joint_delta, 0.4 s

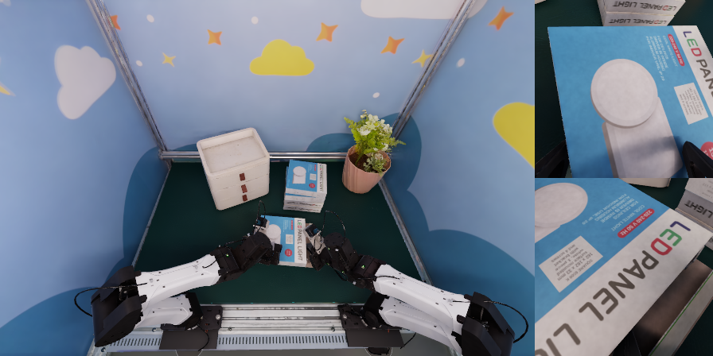R joints 45 55 24 -8 3 4, 212 -101 109, 58 51 -63, 65 -76 -2, 0. L joints -59 68 37 -13 -16 -37, 211 46 131, 60 -45 -66, -36 -89 27, 93. Camera -127 59 897, 65 -1 -76, 0 -100 1

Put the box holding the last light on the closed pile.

R404504608463366428500 L529549641487577543501
